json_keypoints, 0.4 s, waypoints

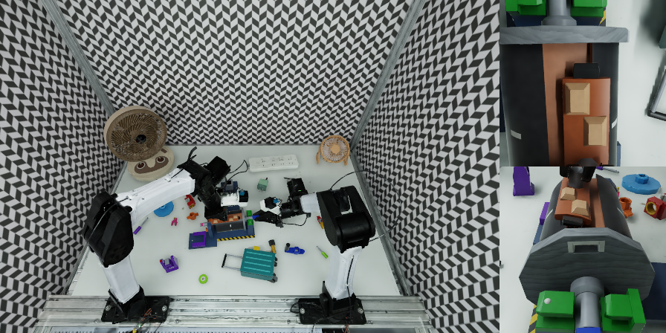R 292 -76 77, -10 95 -29, 99 14 9, 12. L 269 41 129, -9 -30 -95, -99 -12 13, 11. Camera -114 -60 871, 64 1 -77, 1 -100 -1
{"right": {"points": [304.8, -190.3, 112.1, 276.5, -78.4, 75.7, 308.1, -74.0, 78.6]}, "left": {"points": [279.3, 76.9, 243.1, 253.6, 38.9, 131.1, 284.2, 42.5, 127.2]}}

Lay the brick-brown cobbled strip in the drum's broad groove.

{"right": {"points": [304.2, -193.0, 110.2, 282.8, -80.6, 72.8, 302.6, -78.0, 74.7]}, "left": {"points": [281.3, 75.7, 241.5, 262.0, 37.8, 128.9, 281.7, 40.2, 126.5]}}
